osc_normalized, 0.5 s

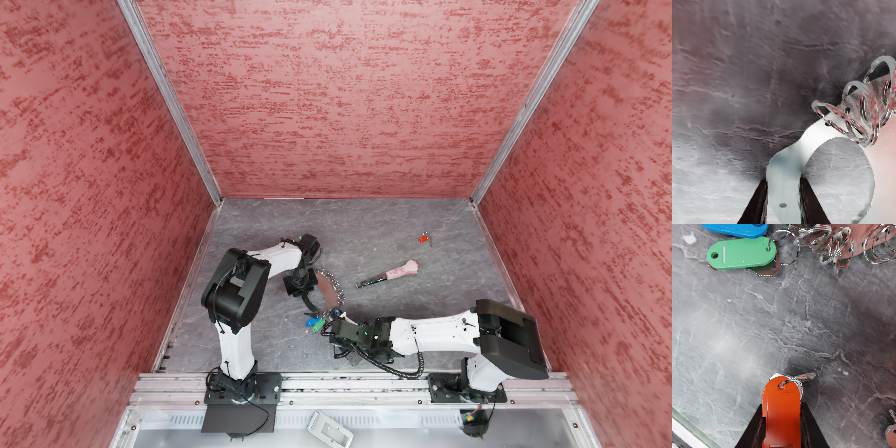R 116 12 36, 29 24 -93, 67 -74 2, 20. L 283 164 14, -5 -4 -100, 38 -93 2, 20. Camera -121 66 883, 63 -1 -77, -1 -100 1

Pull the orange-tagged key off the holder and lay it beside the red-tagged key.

[-0.006, -0.002, 0.093, -0.006, -0.002, -0.004, 1.00, 0.000, 0.000, 0.000, 0.000, 0.000, 0.000, 1.00]
